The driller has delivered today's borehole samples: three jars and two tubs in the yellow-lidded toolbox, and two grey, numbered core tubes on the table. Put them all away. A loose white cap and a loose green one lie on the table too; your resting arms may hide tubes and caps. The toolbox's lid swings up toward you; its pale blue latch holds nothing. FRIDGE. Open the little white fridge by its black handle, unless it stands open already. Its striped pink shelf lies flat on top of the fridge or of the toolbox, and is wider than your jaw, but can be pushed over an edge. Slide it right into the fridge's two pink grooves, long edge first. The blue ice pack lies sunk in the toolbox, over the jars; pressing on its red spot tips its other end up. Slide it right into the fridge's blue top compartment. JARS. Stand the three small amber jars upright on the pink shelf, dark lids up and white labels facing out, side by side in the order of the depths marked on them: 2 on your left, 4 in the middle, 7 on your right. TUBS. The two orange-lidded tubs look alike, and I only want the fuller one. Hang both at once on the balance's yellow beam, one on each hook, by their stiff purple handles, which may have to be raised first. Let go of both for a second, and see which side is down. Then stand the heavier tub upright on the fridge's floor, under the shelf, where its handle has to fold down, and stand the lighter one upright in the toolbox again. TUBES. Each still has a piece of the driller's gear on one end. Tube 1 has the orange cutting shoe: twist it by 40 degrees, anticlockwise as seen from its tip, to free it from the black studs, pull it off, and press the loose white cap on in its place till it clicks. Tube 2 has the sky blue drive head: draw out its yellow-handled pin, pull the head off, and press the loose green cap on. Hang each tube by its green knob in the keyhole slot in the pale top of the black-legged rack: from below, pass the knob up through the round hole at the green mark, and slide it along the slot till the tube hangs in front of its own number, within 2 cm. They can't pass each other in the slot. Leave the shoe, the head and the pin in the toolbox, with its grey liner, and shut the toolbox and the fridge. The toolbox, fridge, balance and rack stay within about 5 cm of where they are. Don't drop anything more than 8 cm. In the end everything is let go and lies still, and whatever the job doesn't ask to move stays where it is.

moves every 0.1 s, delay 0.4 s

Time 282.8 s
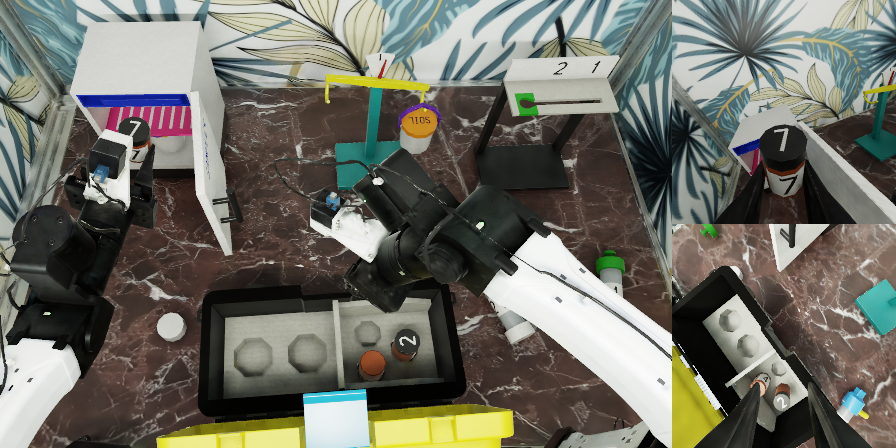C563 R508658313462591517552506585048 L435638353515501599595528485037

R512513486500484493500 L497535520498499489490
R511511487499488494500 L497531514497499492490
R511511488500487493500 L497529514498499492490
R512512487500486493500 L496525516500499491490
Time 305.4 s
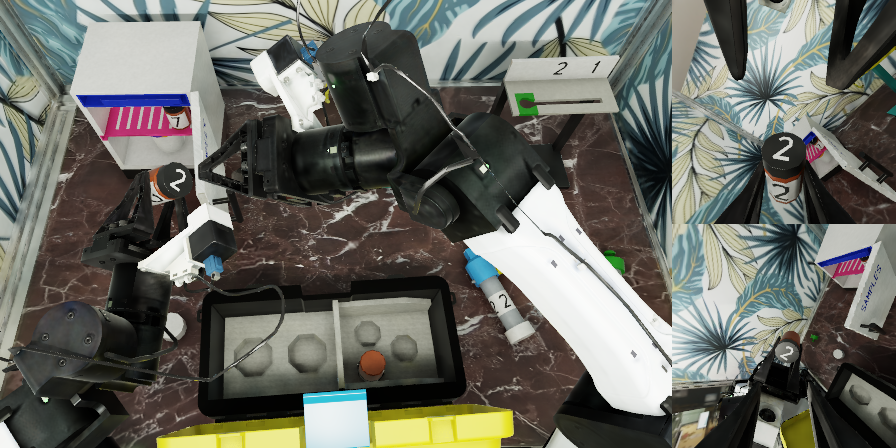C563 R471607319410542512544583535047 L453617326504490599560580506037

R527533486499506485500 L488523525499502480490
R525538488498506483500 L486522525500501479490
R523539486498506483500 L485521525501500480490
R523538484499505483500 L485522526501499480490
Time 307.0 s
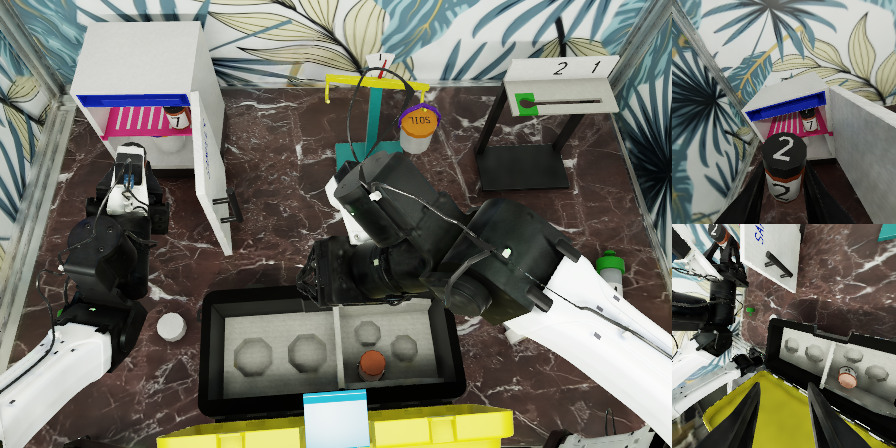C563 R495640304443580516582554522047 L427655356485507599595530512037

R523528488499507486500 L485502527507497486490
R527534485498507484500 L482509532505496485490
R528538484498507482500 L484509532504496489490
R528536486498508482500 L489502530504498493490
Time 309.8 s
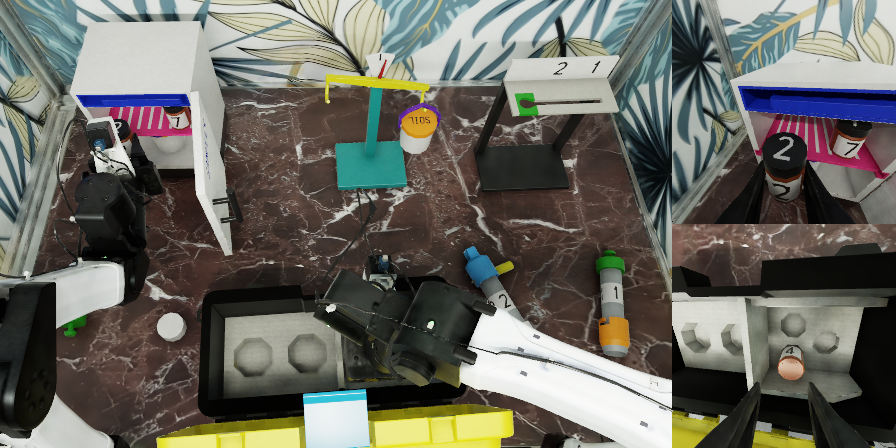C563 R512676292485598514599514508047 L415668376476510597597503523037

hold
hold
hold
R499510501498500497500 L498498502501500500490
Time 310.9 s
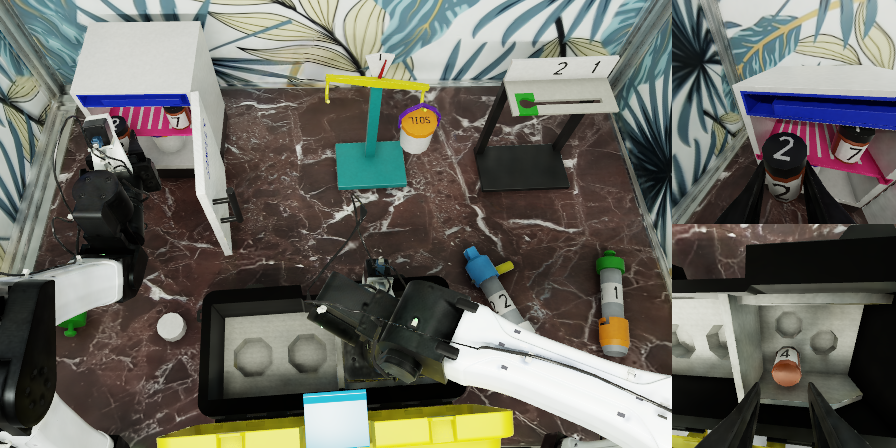C563 R513680292491599512599508507047 L414667377476509597597503524037

R500519501496501494500 L494500517
R500519501496501494500 L493502518
R500515501496501496500 L493503518501498500490
R500510502497500497500 L493505516
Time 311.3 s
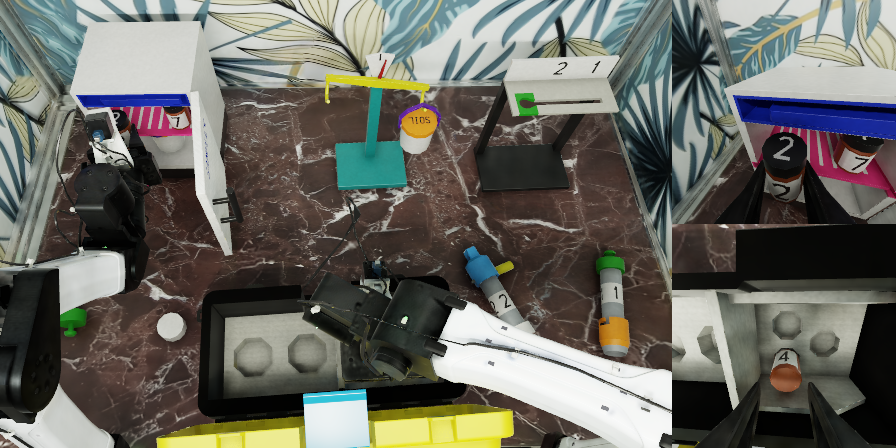C563 R513682292494599510600505507047 L413667381476508597597502524037

R499506502 L495506514
R498505502 L496503508
R498505502 L497503506
R498505502 L498506505
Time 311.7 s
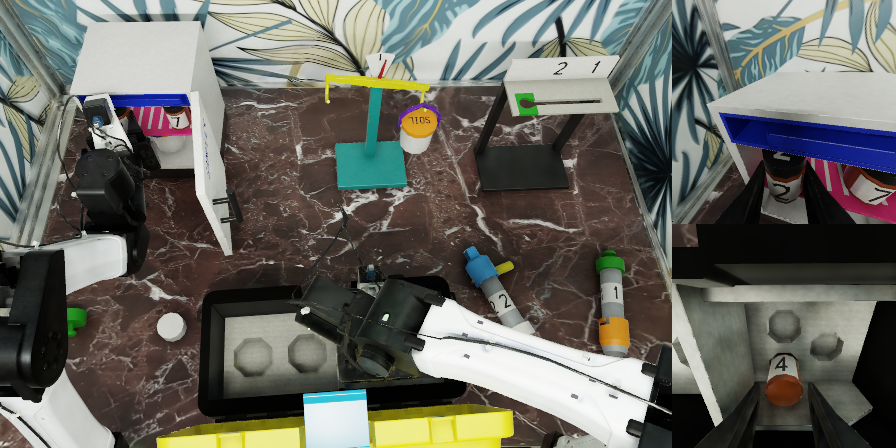C563 R513686292499600508600500507047 L412667388475506597597502525037

R498504501 L498510506
R497501501 L498512504498499500490
R498499501 L498512502498499500490
R498499502 L498508501
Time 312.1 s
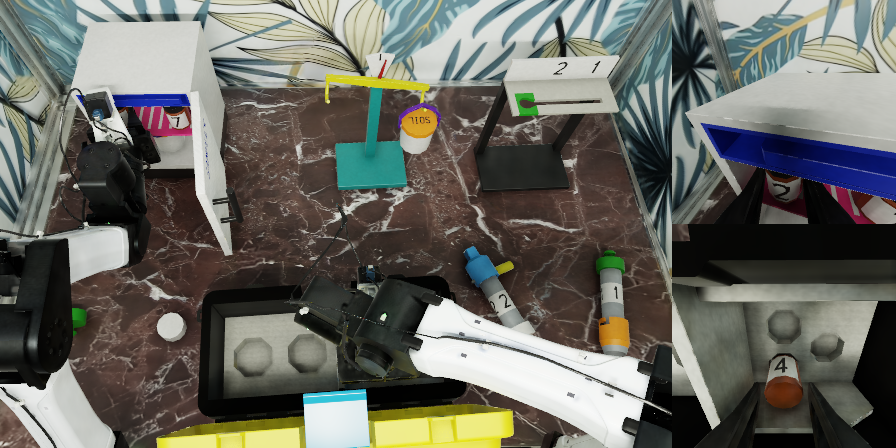C563 R513687292500600507600499507047 L411667391474505596597502526037

R498499502 L498504501
R498499501 L498503500
L498503500
L498503500
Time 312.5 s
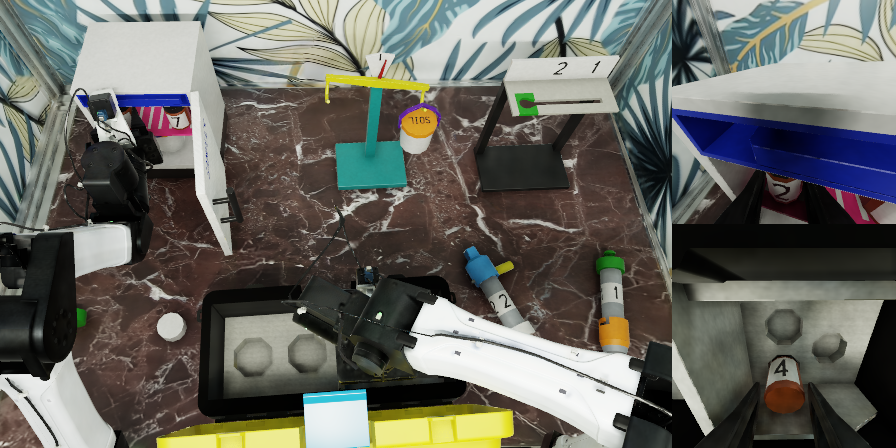C563 R513688292501600506600499507047 L411670392474507596597502526037

L498503500
L498503499
L498503499
L499503499
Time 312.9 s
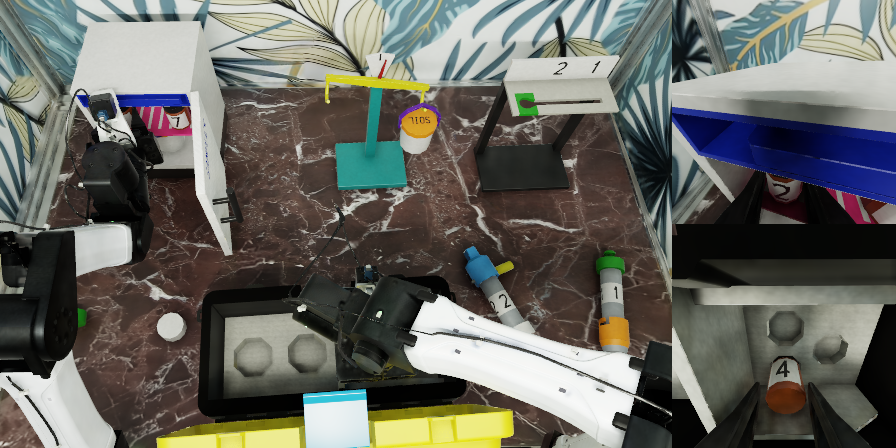C563 R513688292500600506600499508047 L411670392474507596597502526037

L499503499
L499503499
L500503499
L500503499
L500503499
R500500500501501500480 L500503500498500500514
R500500500501501500480 L500503499498500500510
R501500501500501500490 L500503499498500500507
R501500501500501500493 L500503500
R501500500500500500492 L500503500
R500500500500500500492 L500502500
hold
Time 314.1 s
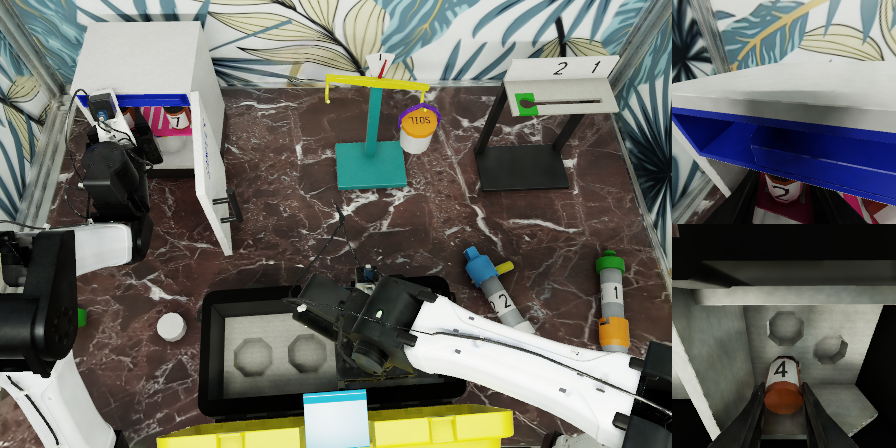C563 R513688292500600506600499508036 L411670392474506596597502526047

hold
R501490501502501504490 L503498488
R502480501505501507490 L507497477499501500500
R503466503508502512490 L510497466498502499500
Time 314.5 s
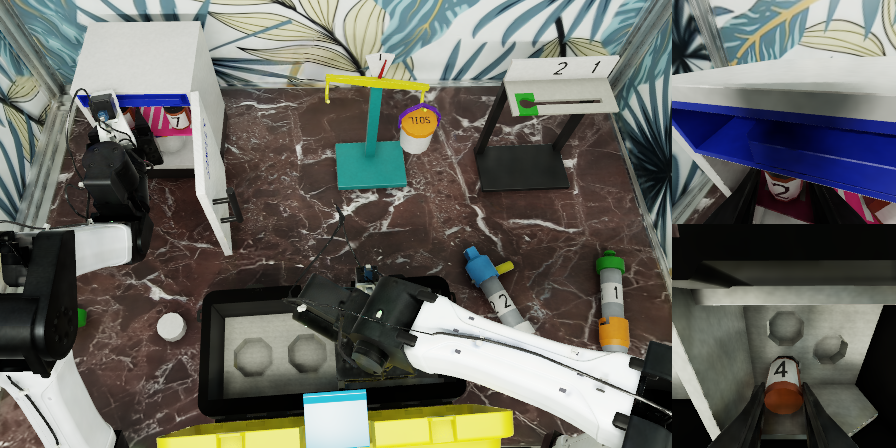C563 R513688292500600506600499508036 L411671392474508596597502526047

R505455505510503516490 L513493462497503499500
R505462506508503514490 L511489472
R506460511509505514490 L516478471498503493500
R506457515510506515490 L520473468495502486500
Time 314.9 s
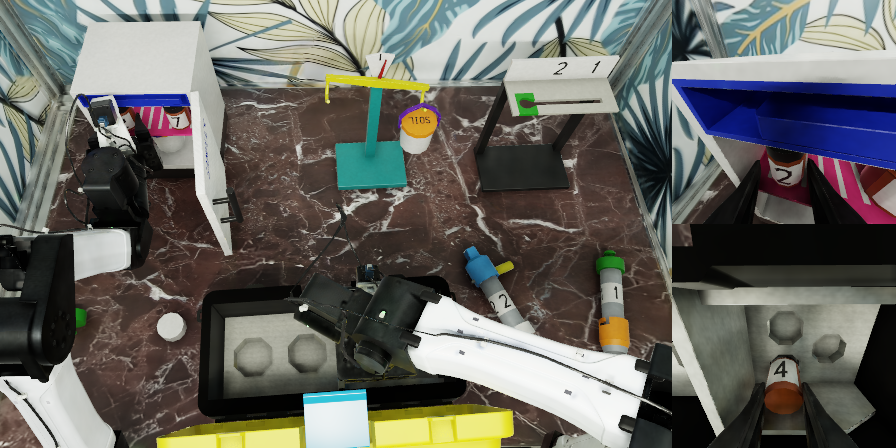C563 R513686292498600507600502507036 L411673389474510596597503526047

R501454517514502515490 L523469463491502480500
R496452518518498516490 L523468464490502476500
R491461517521492513490 L520479466485501475500
R488469516523488510490 L520487468482501474500
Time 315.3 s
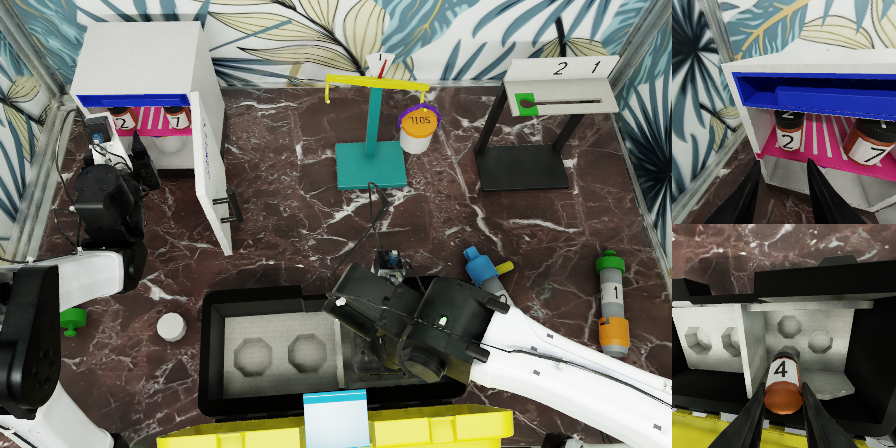C563 R514673294483597516599516505036 L413670379475515596597502525047

R486473516525486508490 L522487468482502473500
R486476515526485507490 L523486466482502473500
R484475514527485507490 L524485465482502473500
R483472515527485508490 L524483464483502473500
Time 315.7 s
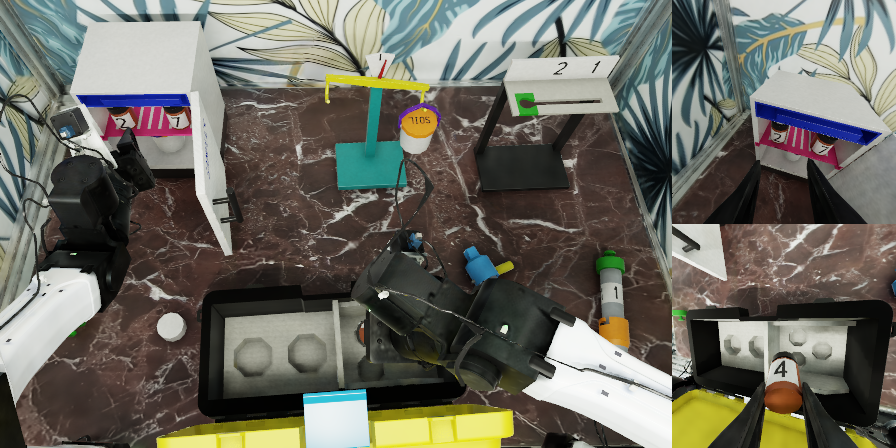C563 R514662298470591529595529510036 L418656369480524595595483525047

R481469517528485509490 L524483463483503472500
R480468518529485509490 L524482462483503472500
R478466519530486509490 L524481462483503472500
R477463519530487509490 L524479461483502473500
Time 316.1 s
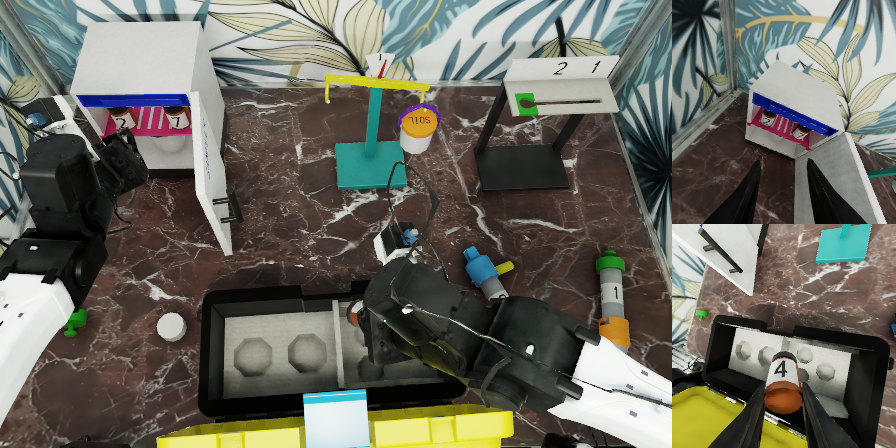C563 R511657301460582542591530529036 L423647361488540591589463527047

R475460521531488510490 L524479460483502473500
R475458522531488510490 L523477459484502473500
R474457523532489510490 L522476459484502473500
R474454524532490511490 L522475458484501472500
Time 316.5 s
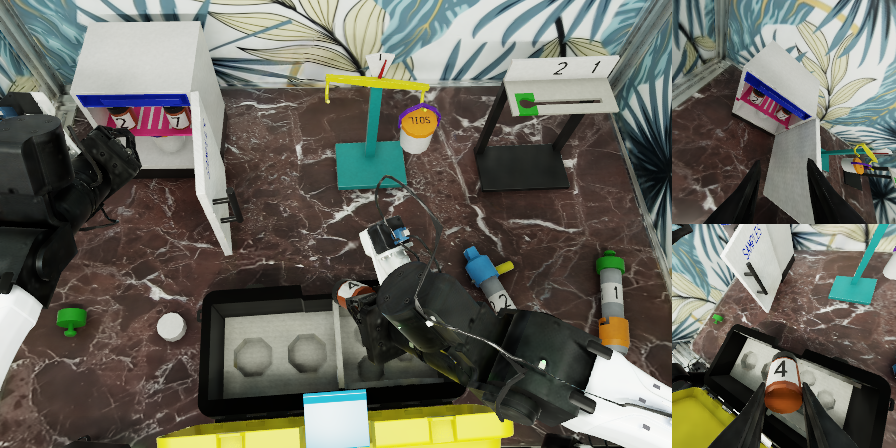C563 R507652305450569553584525547036 L429639352502552585578445531047

R474454526533491511490 L522474458484501473500
R474455527532492510490 L523475458484502473500
R479464520525494508490 L518486468486502480500
R477464518525493508490 L521497479487502482500
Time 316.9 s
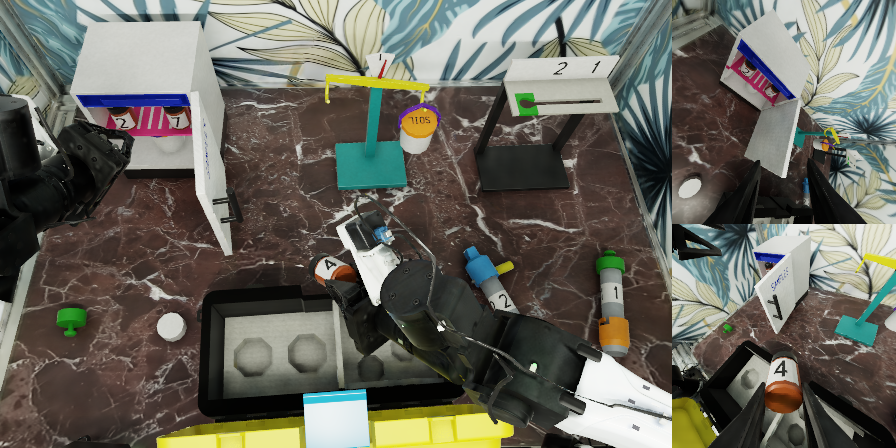C563 R500645310440552560576515563036 L434629343517560578563432538047

R476463518527493508490 L524505489487501483500
R470463521530492507490 L520505494490501487500
R467464521531491506490 L515500495494501491500
R464464519532490505490 L509496495498501495500
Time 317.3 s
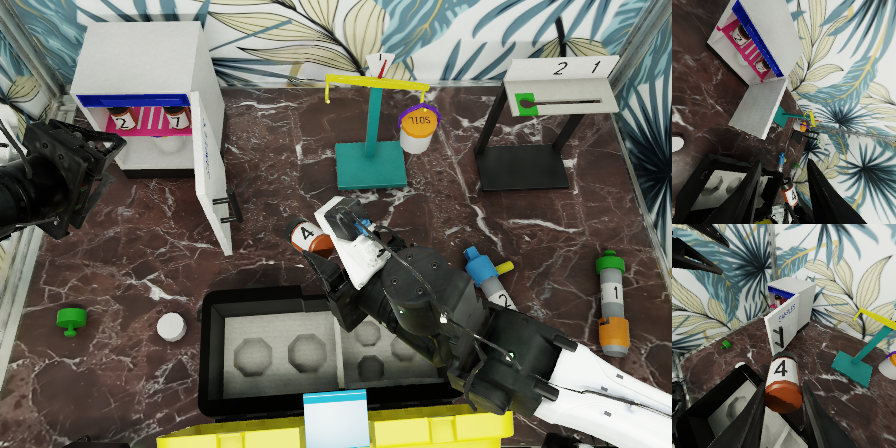C563 R494638317434535566571502570036 L439619333532561572547424544047

R462461517533490504490 L507495496499501496500
R459459515533490502490 L506496496500502497500
R457457513534490502490 L506497496
R471459508527492504490 L505497497
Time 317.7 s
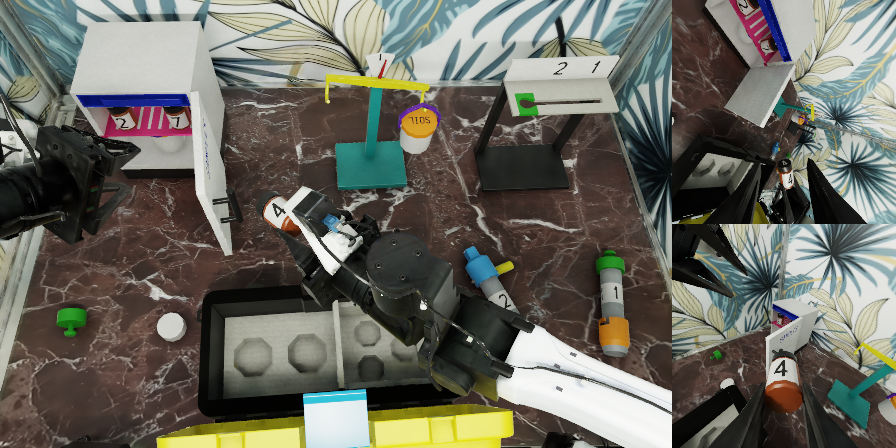C563 R485636323429521567566486574036 L443622332537564567538424552047

R473465505525493502490 L504498498
R474469504523493501490 L502498498
R472470505522494501490 L500498499
R480475502517495502490
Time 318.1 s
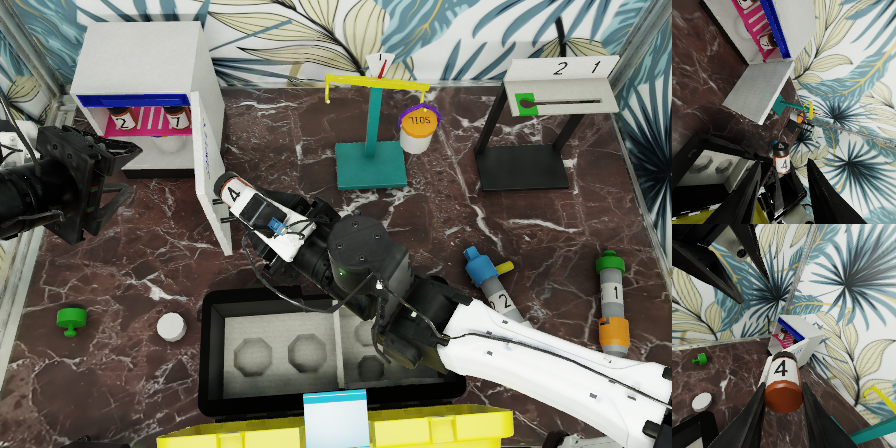C563 R472635329424511564557465574036 L444621332539564566537423552047

R484477500515496502490
R486475500514496503490
R485474501514496503490
R486477501513496503490
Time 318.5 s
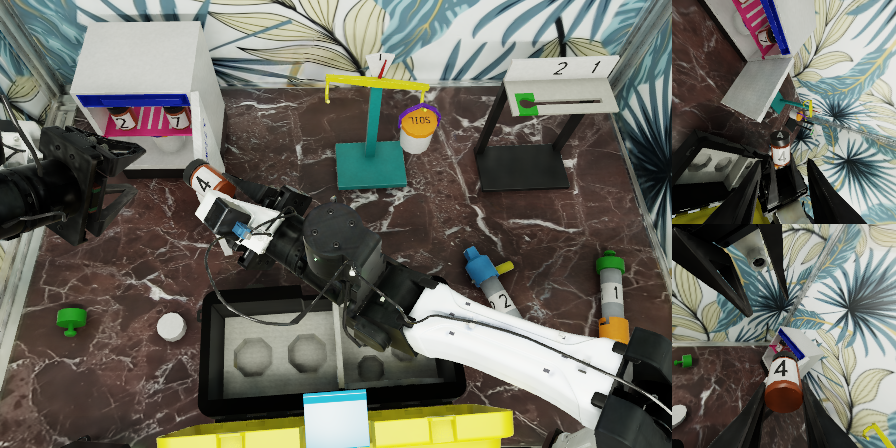C563 R464634332421505561551451571036 L445621332541564565537423552047

R488479500511496503490
R489479499511497504490
R489479499510497504490
R489479499510497504490
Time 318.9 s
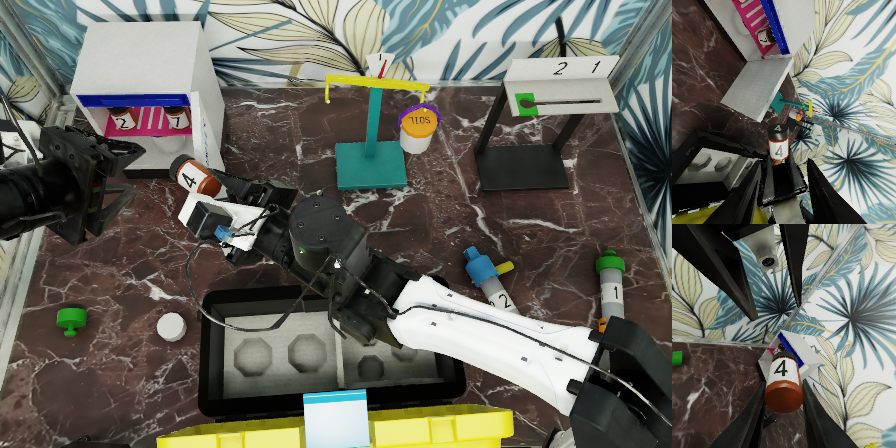C563 R460633333419503559547443567036 L445621331541564565537423552047

R490478498509497505490
R493479497508497505490
R495478496507497506490
R496478496506497506490
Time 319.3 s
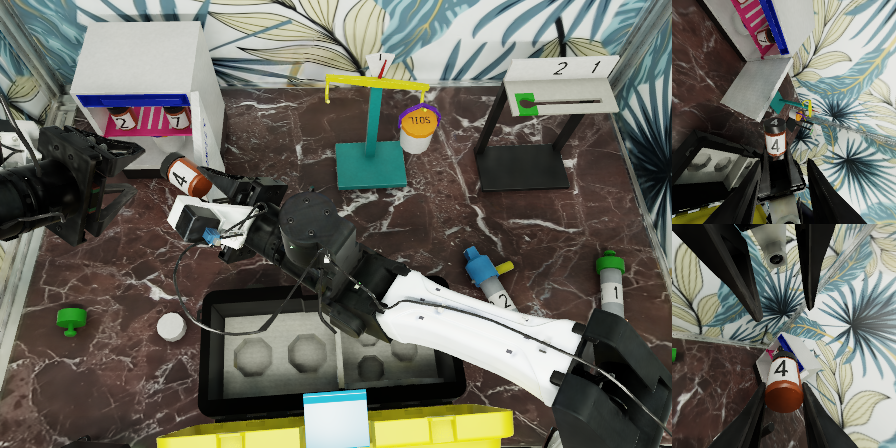C563 R457634334418503558544438565036 L445621331541563566537423552047

R497477496506498507490
R497478496506498507490
R497481497505498506490
R498486497503498504490
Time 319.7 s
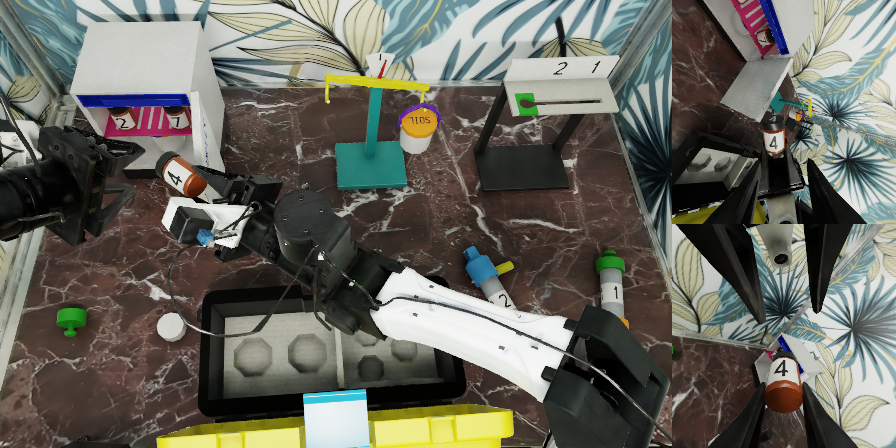C563 R455634335418503557542436564036 L445621331541563566537423552047

R498492498502499502490
R499498498
hold
R500502499
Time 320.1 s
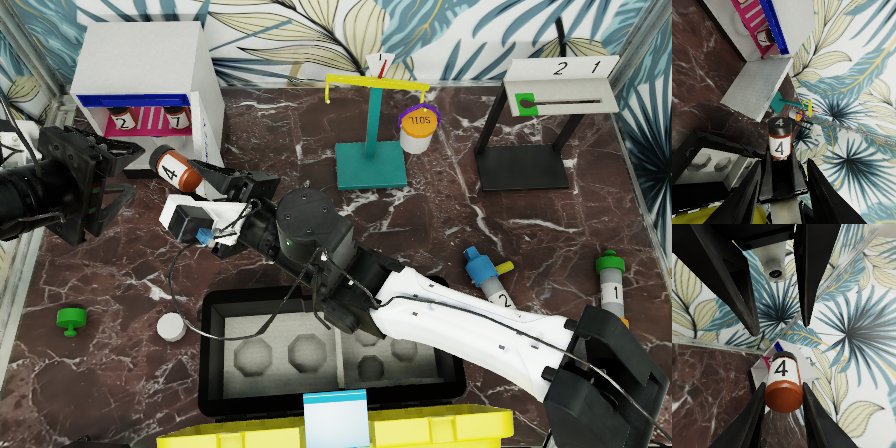C563 R455630334417497556544435562036 L445621331541563566537423552047

R500503500
R501503501
R501503501
R500503501
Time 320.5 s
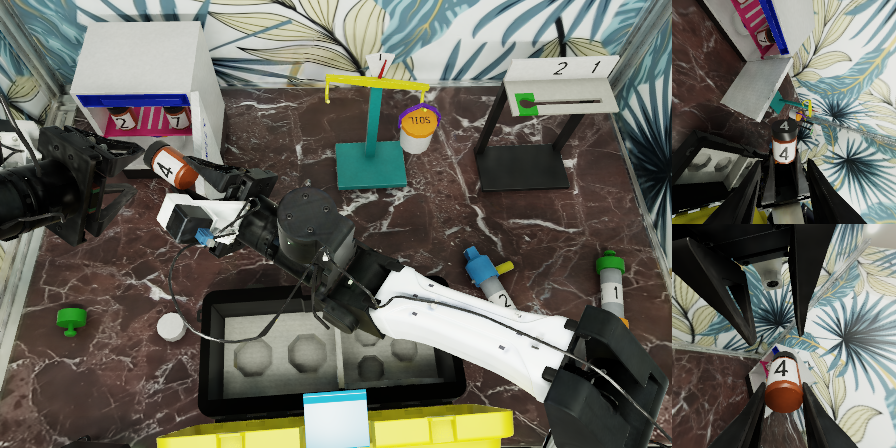C563 R454628334417494555545435561036 L445621331541563566537423552047

R500503500
R500502500
R500502500
R500502500 L505505505498501500507
R500502500 L510509510496503501507
R500503500 L512513514494503501505
R500502500 L511517516493503501500
R500502500 L508517513494502501500
R500502500 L504512508496501501500
L504509506497501501500
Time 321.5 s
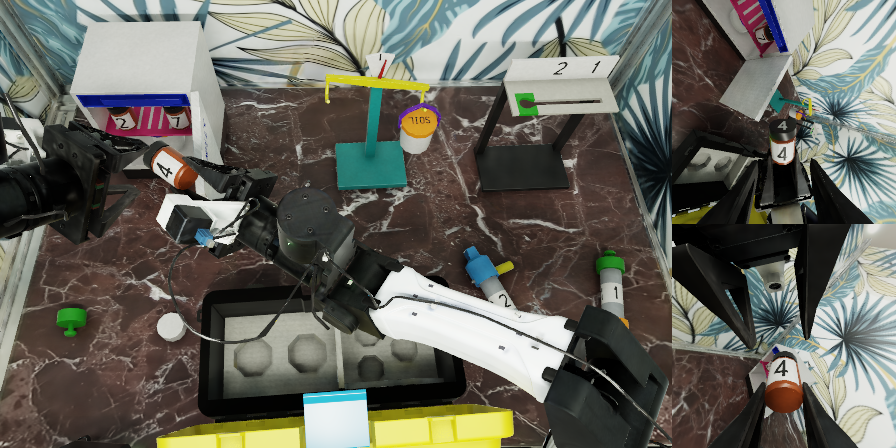C563 R454628334417494555545435561036 L446621332542564564538423552053

L503509507497500501500
L504511508496501501500
L504512509496501501500
L504511509496501501500
